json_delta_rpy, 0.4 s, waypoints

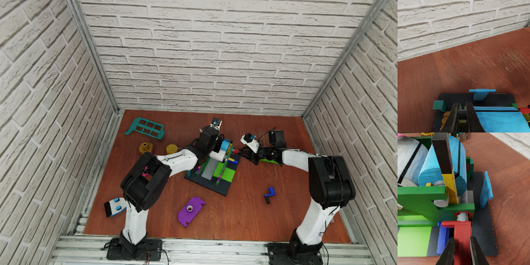R 414 -131 83, 33 77 -54, 92 -40 -1, 20. L 459 -1 149, 81 -35 -47, -40 -92 0, 10. Camera -111 93 905, 61 -2 -79, 2 -100 4

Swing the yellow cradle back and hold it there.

{"right": {"position": {"x": 2.0, "y": 1.1, "z": 1.1}, "rotation": {"roll": -0.4, "pitch": 0.0, "yaw": 0.0}, "grip": 0.07}, "left": {"rotation": {"roll": -0.1, "pitch": -0.1, "yaw": 0.0}, "grip": 0.00}}
